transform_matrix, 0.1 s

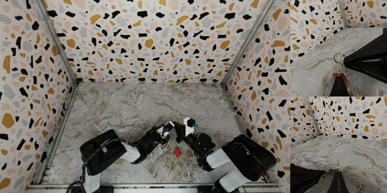R 308 -110 132, 81 58 -4, 57 -80 -17, 2. L 302 -70 126, 74 -65 -15, -66 -69 -29, 2. Camera -115 75 875, 64 -2 -77, -1 -100 2
right matrix: 0.132 0.570 0.811 0.308 -0.120 -0.803 0.584 -0.110 0.984 -0.174 -0.038 0.132; gripper: 0.002
left matrix: -0.090 -0.661 0.745 0.302 -0.316 -0.690 -0.651 -0.070 0.944 -0.294 -0.147 0.126; gripper: 0.002

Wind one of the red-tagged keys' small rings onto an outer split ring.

right gripper: 0.001
left matrix: -0.087 -0.661 0.746 0.305 -0.317 -0.691 -0.649 -0.074 0.945 -0.293 -0.149 0.129; gripper: 0.000
